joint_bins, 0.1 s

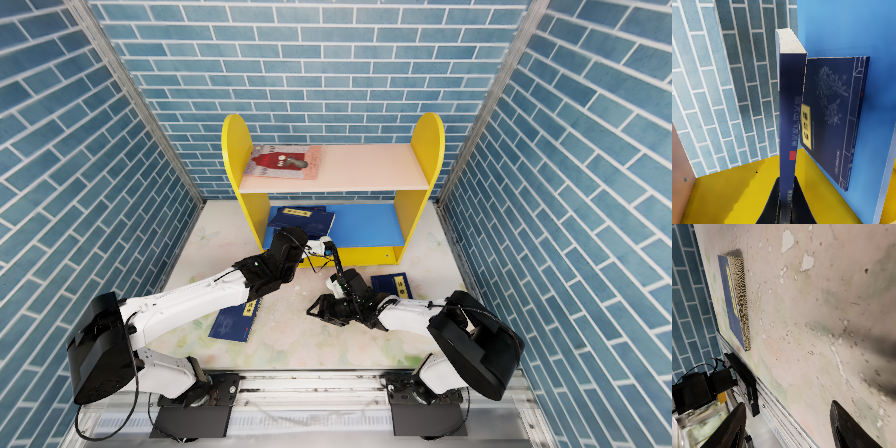R joints 43 88 31 10 -35 58, 186 -7 68, 3 80 -61, -1 -61 -80, 59. L joints -48 89 63 -2 -42 74, 374 48 253, 94 -6 -34, -34 8 -94, 6. Camera -57 -58 801, 64 -1 -77, -1 -100 1

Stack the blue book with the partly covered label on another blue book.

135 132 126 147 135 142 185 130 139 139 123 121 123 0
